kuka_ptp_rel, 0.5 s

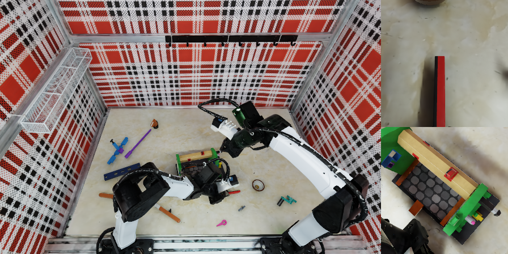R joints 32 92 91 -62 -17 -15, 302 -67 239, 22 47 -85, 78 -61 -13, 0. L joints -54 110 51 11 20 17, 208 -95 28, 9 -72 -69, -99 -15 4, 7. Camera -121 64 886, 64 -1 -77, -1 -100 0

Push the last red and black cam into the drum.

R: PTP_REL {A1 -6.23, A2 11.30, A3 5.17, A4 -0.97, A5 -15.62, A6 -11.38}
L: PTP_REL {A1 -4.78, A2 -11.93, A3 6.09, A4 -32.23, A5 -25.89, A6 -37.32}
L: GRIP(0.0)
